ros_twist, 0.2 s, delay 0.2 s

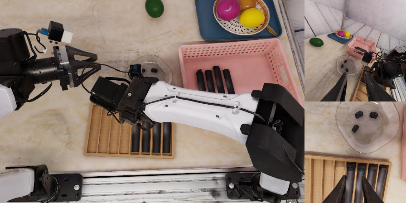R 218 42 67, 33 -1 -94, 6 -100 3, 31. L 301 157 190, 30 -93 -20, -87 -35 34, 33. Camera -5 16 710, 36 -2 -93, -1 -100 1

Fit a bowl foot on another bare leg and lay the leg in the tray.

right_twist: {linear: {x: 0.225, y: -0.019, z: 0.008}, angular: {x: 0.07, y: -0.16, z: 0.62}}
right_gripper: {position: 0.030}
left_twist: {linear: {x: 0.000, y: 0.000, z: 0.000}, angular: {x: 0.00, y: 0.00, z: 0.00}}
left_gripper: {position: 0.033}
